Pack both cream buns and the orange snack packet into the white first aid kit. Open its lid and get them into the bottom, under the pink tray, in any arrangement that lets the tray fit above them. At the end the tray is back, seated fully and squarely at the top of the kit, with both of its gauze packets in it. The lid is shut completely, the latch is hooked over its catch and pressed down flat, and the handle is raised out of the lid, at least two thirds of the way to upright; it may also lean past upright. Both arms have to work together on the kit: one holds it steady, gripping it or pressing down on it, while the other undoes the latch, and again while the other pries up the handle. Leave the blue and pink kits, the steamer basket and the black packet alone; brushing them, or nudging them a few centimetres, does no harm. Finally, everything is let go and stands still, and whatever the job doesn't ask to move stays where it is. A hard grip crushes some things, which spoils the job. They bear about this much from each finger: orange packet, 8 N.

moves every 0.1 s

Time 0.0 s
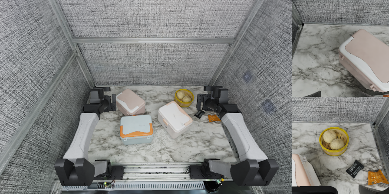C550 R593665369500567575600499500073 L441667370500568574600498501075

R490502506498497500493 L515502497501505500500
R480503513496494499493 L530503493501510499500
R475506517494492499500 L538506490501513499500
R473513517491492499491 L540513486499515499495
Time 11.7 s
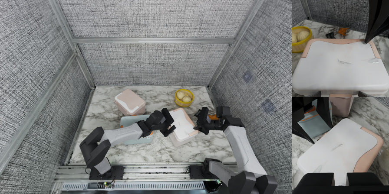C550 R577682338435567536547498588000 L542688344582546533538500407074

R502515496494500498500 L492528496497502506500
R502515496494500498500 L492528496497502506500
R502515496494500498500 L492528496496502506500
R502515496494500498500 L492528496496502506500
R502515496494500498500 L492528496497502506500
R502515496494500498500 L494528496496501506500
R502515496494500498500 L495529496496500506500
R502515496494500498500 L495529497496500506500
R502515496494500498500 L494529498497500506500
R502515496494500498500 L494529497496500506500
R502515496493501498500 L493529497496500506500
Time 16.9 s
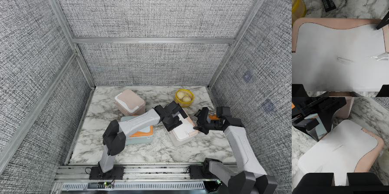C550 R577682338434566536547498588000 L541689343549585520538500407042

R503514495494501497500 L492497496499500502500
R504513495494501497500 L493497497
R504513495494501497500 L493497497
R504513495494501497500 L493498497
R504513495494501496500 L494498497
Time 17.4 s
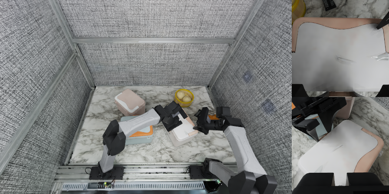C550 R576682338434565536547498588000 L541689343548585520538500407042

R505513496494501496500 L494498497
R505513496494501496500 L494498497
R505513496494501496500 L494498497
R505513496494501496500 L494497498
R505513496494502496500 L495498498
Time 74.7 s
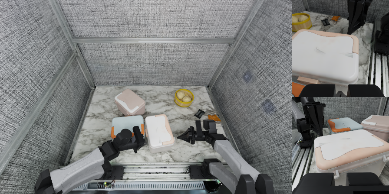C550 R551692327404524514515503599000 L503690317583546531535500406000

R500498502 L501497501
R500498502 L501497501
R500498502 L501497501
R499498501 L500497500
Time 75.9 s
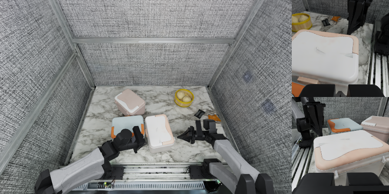C550 R551692327404524514515502599000 L503689317583546531535499406000

L501498500
L501498500
L500498501
L500498501
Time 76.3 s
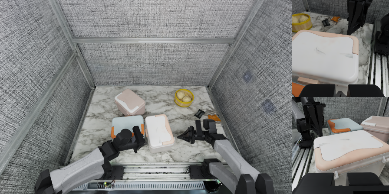C550 R551692327404524514515502599000 L503689317583546531535499406000

hold
hold
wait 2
R495500498 L504502501
R490500497 L507505503500501500500
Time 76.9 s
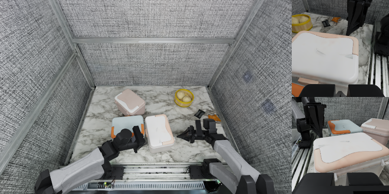C550 R549689328404522514514496599000 L504689317584545531535500406000

R488503492496502500500 L506505503
R491513488490503499500 L503507500
R494518488487504499500 L501506499
R498518492489504498500 L504506500
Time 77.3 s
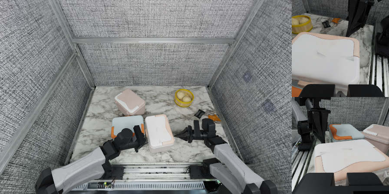C550 R545687327403521514513495599000 L505689318584544531535500406000

R501517493490504498500 L506506500
R500516494492503498500 L507507500
R499516494493502499500 L508505500
R500516494494502499500 L506504500
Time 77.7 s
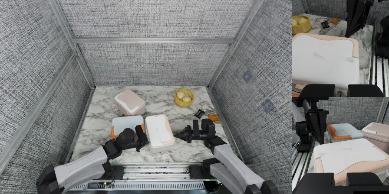C550 R545687328404522516516497599000 L507689318584545531535500406000

R501517492494501499500 L503504500
R500517490493500499500 L502504499
R500517490493499499500 L502504499
R500517490493499499500 L502504498
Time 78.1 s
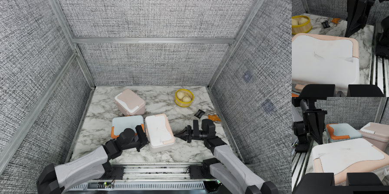C550 R545687328404522518517496598000 L507689318584545531535500406000

R500516490493499499500 L502504498
R500516490493499499500 L502504498
R500516490493499499500 L502504498
R500516490493499499500 L504504499
R500516490493499499500 L505503499
R500516490493499499500 L505499498
R500516490493498499500 L505496497
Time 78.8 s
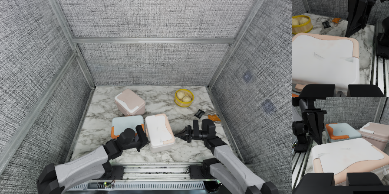C550 R545687328404522518518496598000 L507689319583545532536500407000

R500516489493498499500 L506491497
R499515489493498499500 L507488496
R499515489493498500500 L508483495
R499516489493498499500 L510478493500502497500
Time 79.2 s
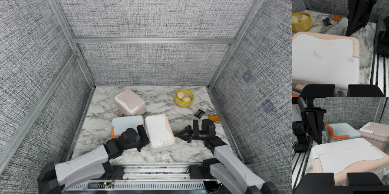C550 R545687328404522518518496598000 L507689318581549533537501407000

R500516489493498499500 L511472494501502495500
R500515490493498499500 L512469495501501493500
R500514490494498500500 L513465495502500492500
R500513491495498500500 L515459496503500490500
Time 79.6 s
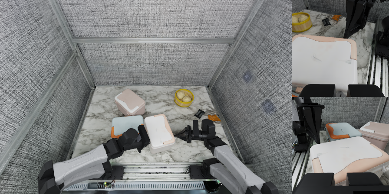C550 R545688328404522518518497598000 L508686316580550533538501407000

R500513491495498500500 L518453498504499489500
R499512490495498500500 L521447498504500487500
R499512490495498500500 L525444500504500485500
R500507494496498500500 L517463502502498491500
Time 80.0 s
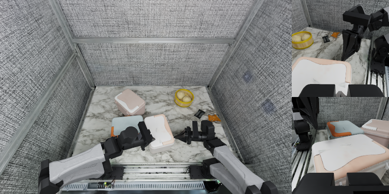C550 R545690326404523516517500599000 L515669316586537535537501407000

R501504497 L513483502500497497500
R502502498 L514484503500496498500
R503500501 L516480505501496496500
R504498503503501500500 L517478506502496495500
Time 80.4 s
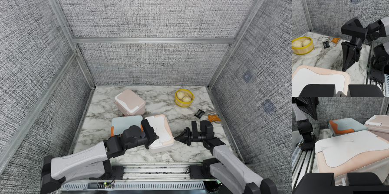C550 R545692324404524513515506599000 L520663317587533537539500408000

R506497505504501500500 L518481507501496496500
R508497506504501500500 L519484508501496497500
R511495508505501500500 L520485509500497498500
R512493510507501500500 L521486508
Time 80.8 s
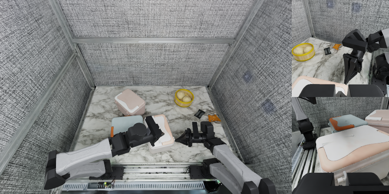C550 R547695322404525512516512598000 L527657319587530540541500409000

R513488514510500501500 L522487508
R513484517513500501500 L524488507
R509482518515499501500 L516493505
R504483517515499500500 L507498502
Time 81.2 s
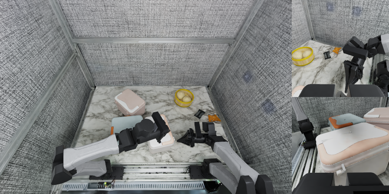C550 R550695323404525512516513598000 L533653321587529540542500409000

R507484516513499500500 L500490503
R512485516510500500500 L499480506
R514485518513500500500 L500473506
R513485521517500499500 L501473504
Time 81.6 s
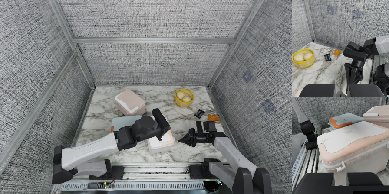C550 R553695322404524511516517597000 L534646322587529541542500409000

R509486520518500499500 L500485503
R506487519517500499500 L500493503
R504488516513500499500 L485501500
R504488514510500499500 L470504497
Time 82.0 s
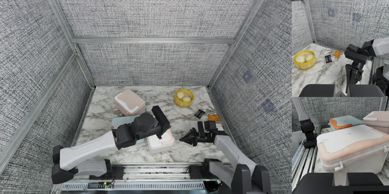C550 R554694323403523512514510598000 L532643322586529541543500410000

R504489514509501499500 L459506494
R504489515509501499500 L454510491
R503491511507501499500 L458519491
R502494506505501499500 L474522494499502504500
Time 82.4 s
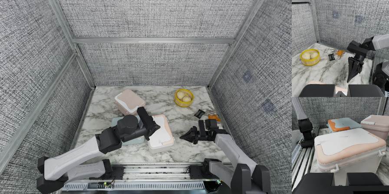C550 R555692326404523514515504599000 L518641320587526543545499411000

R501498503 L481525495499503504500
L484527495499503504500
L482528495500502504500
L484523495500502503500
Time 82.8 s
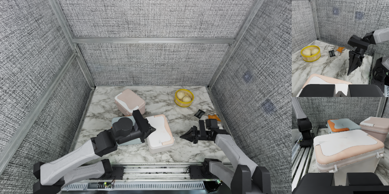C550 R555691327404523514515501599000 L513646319587527542544499410000

L486522497500502503500
L488521498500502503500
L490520497500502503500
L491519497500502503500
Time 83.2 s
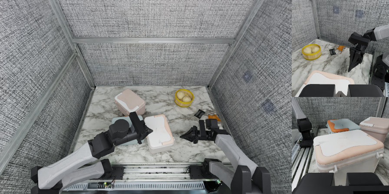C550 R555691327404523515515501599000 L510648319587527542544499410000

L491518497500502503500
L491519498499502503500
L493517498499502503500
L495516498499502503500
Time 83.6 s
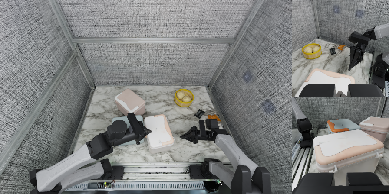C550 R555691327404523515515502599000 L508649319587527542544499410000

L496515497499502503500
L496515498499501503500
L496515498500501503500
L497515499499501504500
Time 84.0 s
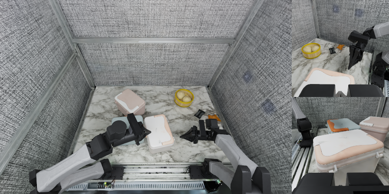C550 R555691327404523515515502599000 L508651318587527541543499410000

L498512499500501503500
L499506500
L499504500
hold
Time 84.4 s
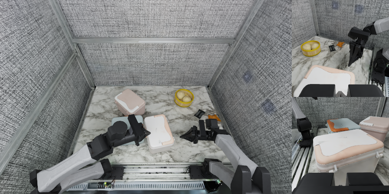C550 R555691327404523515516502599000 L507653318587529541542500409000

hold
hold
R492501497 L495514499499501502500
R484501496 L489529498497502505500
R480501489493500501500 L488535497497503506500
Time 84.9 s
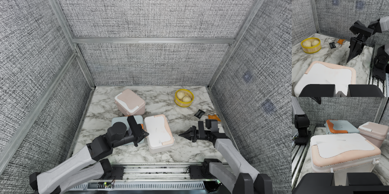C550 R552690329404522517514488598000 L505659318586533540543500409000

R486505486485501501500 L487536496497505507500
R494508489483502500500 L487536495498506507500
R498506493489502500500 L488534494498506506500
R498504495493500500500 L494531494498506505500
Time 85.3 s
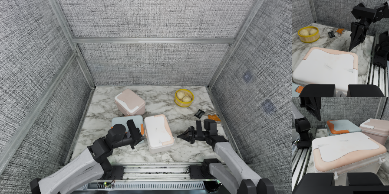C550 R550690327404523516517499599000 L500671318584540536540500408000

R498504495495499500500 L498527496498506505500
R498503496497499500500 L501524497498505504500
R498502497 L502519499499504503500
R499502498 L502514499499503502500
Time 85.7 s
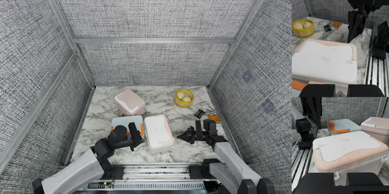C550 R550691327404523515516502599000 L499679316584544531535499406000

R499502499 L503512500
L505510501
L505511501
L505511500
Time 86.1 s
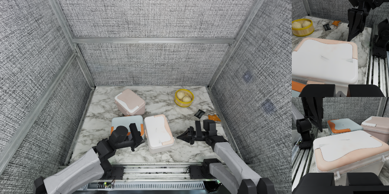C550 R550691326404523515516502599000 L500682317584544531535500406000

L505511500
L505511500
L504509500
L503506500
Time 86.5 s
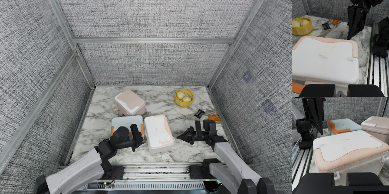C550 R550691326404523515516502599000 L501684317584544530534500406000

L502504500
L502503500
L502503500
L502503500
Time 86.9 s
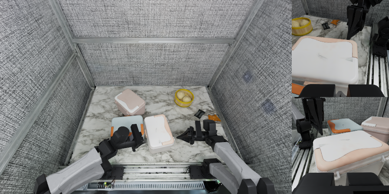C550 R550691326404523515516502599000 L502684317585544530533500406000

L501502500
hold
hold
hold
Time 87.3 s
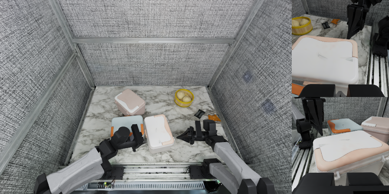C550 R550691326404523515516502599000 L502685317584545530534500406000

R496500499 L506506498499497500500
R493500499500499500500 L510510497500496500500
R492500497 L509513497499495501500
R492500497498499500500 L502510501499495502500
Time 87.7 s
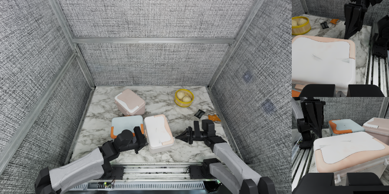C550 R547692326404523513514500599000 L505687315584545531535500406000

R491500497 L499504503499496501500
R492500498498499500500 L499500503
R496500498497500500500 L502500502
L505500502
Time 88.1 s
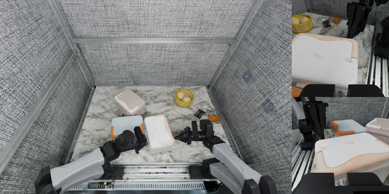C550 R545691326403523512512501599000 L505688316583546533537499407000

R498500500 L507501502
R497500500 L507500502
R498500499 L505500502
R498500497 L504499501
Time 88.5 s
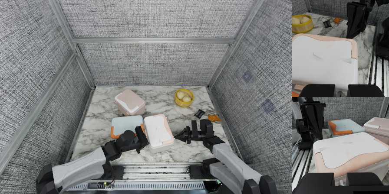C550 R545691327404523514514501599000 L506688317582545534538500408000

R497500495 L503498500
R497500495 L503497500
R497500495 L503497500
R497500494 L503498500
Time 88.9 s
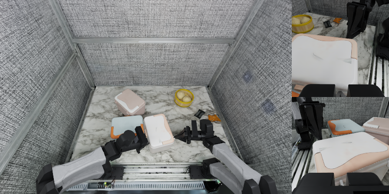C550 R545691327404524514515501599000 L506688317582545534538500408000

R497500494 L504497500
R497500494 L503497499
R498500494 L505497500
R498500494 L507497500
R497500494 L507494499
R497500494499497501500 L507491499
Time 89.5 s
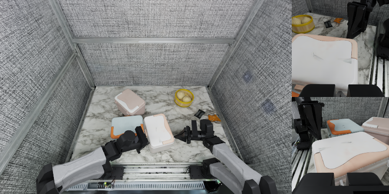C550 R545691327404524515516501599000 L507688317582545535539500408000

R497500493499497501500 L508487498
R497500493498497501500 L509482497
R497500493499497501500 L511476496
R497500493499497501500 L513472495500502497500
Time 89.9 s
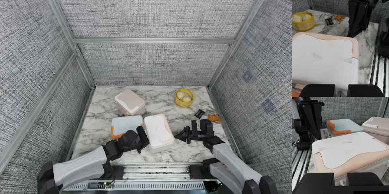C550 R545691327404524515516501599000 L507688317579550536541502409000

R497500493499497501500 L516466495501502494500
R497500493498497501500 L518460494502502491500
R497500493498497501500 L521453494502502489500
R497500493498497501500 L523448494503502487500
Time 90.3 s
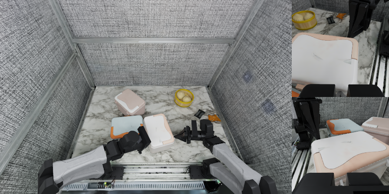C550 R545691328404524516516500599000 L507687316576552539543503410000

R497500493498496501500 L526443496503502486500
R496500492498496502500 L529438497504502484500
R496499491498495502500 L532434498504502483500
R495498489498494503500 L533434499504503482500
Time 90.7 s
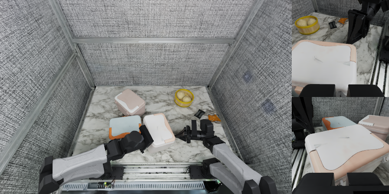C550 R546693329406527520520500598000 L511680316577548542546505411000

R494497487498492504500 L534435500503503482500
R493493486499491505500 L533442499503503484500
R494489488500491505500 L530453499502502488500
R495487490502491506500 L530458499502502489500
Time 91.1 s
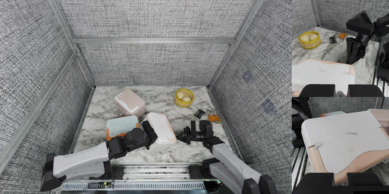C550 R547696327406529518520505598000 L519667318581538545547504412000

R497485493504492506500 L530462500501502490500
R499483496505492506500 L530464501501501491500
R504483499505493506500 L529468501500502493500
R509484507507497504500 L527470505500501495500
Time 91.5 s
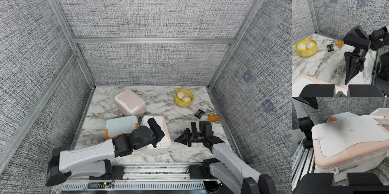C550 R547695323404526510513511599000 L528661319583533544547501411000

R512484514510499503500 L527471508501501496500
R513485516511500502500 L528472508501501496500
R510486516511500501500 L519477505501501496500
R506486515512500501500 L511481502501501496500
